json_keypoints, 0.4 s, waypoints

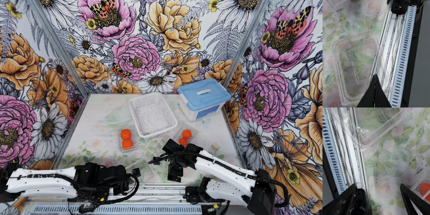R 101 -125 100, 3 26 -96, 99 -10 0, 93. L 38 74 98, 12 -53 -84, -97 -25 2, 0. Camera -123 -68 867, 64 -1 -76, 0 -100 1
{"right": {"points": [97.5, -156.9, 216.0, 44.4, -119.3, 100.4, 157.2, -131.1, 100.3]}, "left": {"points": [23.9, 137.8, 199.0, 28.0, 71.6, 98.5, 47.4, 76.5, 98.1]}}

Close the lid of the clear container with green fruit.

{"right": {"points": [92.1, -170.8, 223.1, 44.6, -127.3, 107.0, 154.9, -154.8, 107.3]}, "left": {"points": [20.9, 131.2, 183.8, 30.2, 62.7, 85.2, 49.4, 68.2, 85.2]}}
